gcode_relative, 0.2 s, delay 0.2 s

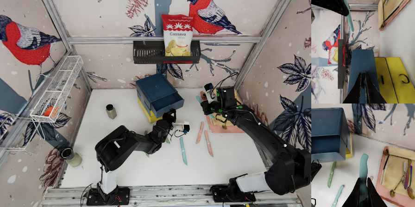R 395 -192 234, 71 26 -65, 34 -94 0, 17. L 381 -32 189, 89 -45 -3, -2 2 -100, 7. Camera -133 85 883, 64 -2 -77, -2 -100 1

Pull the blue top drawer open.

T1 G91 G1 X0.0 Y0.0 Z0.0 A0.0 B0.0 C0.0 S0.0
T2 G91 G1 X-20.7 Y-10.6 Z0.0 A0.0 B0.0 C0.0 S0.0
